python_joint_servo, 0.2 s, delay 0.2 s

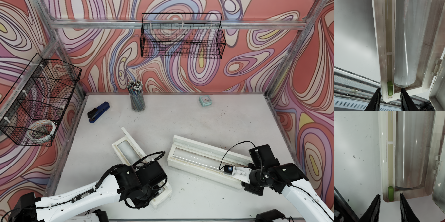R joints 14 50 39 -61 -2 -58, 168 -254 97, 28 12 -95, 92 -32 23, 29. L joints -60 65 46 -59 -2 -98, 111 121 97, 13 -18 -97, 61 -76 22, 28. Camera -114 56 880, 64 0 -77, 0 -100 0
right.servo_j([0.253, 0.878, 0.679, -1.071, -0.035, -1.007])
right.gripper.move(0.029)
left.servo_j([-1.050, 1.134, 0.809, -1.023, -0.033, -1.713])
left.gripper.move(0.028)

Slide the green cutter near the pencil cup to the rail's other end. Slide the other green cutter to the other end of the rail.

right.servo_j([0.253, 0.875, 0.677, -1.067, -0.029, -1.007])
right.gripper.move(0.023)
left.gripper.move(0.024)
